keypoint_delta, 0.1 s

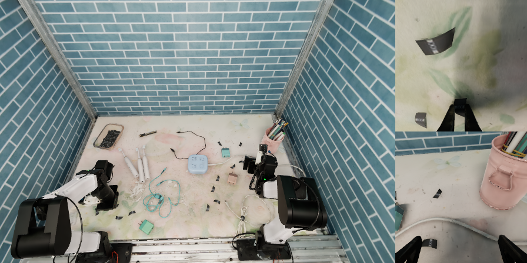R 287 819 518, 7 47 88, 100 1 -9, 92. L -367 868 309, 0 100 -3, -8 3 100, 13. Camera 881, 0 76 65, 100 0 0

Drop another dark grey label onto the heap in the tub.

R500500500500500500500500500 L499485497500499492498501518
